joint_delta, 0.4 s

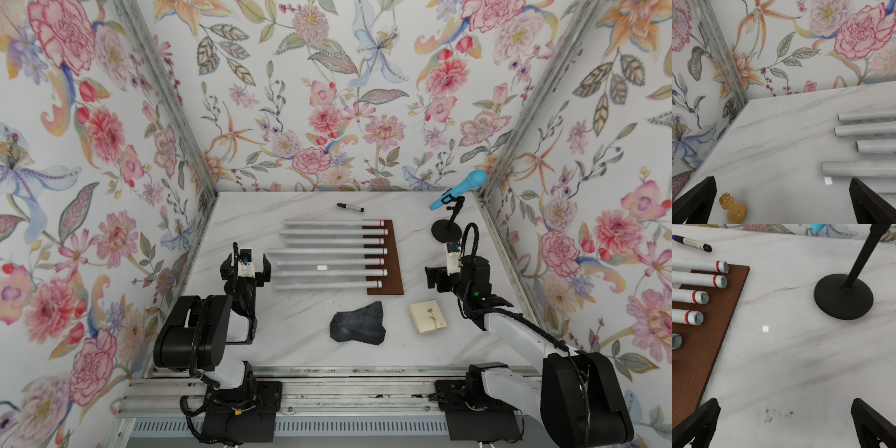R joints 5 65 25 5 1 -1, 332 -275 100, 81 7 -59, 11 -99 3, 95. L joints 1 89 9 74 -8 10, 358 335 124, 98 16 -12, 13 -97 -21, 95. Camera -133 63 887, 63 0 -77, -1 -100 0

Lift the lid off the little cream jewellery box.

R582498648085524549500
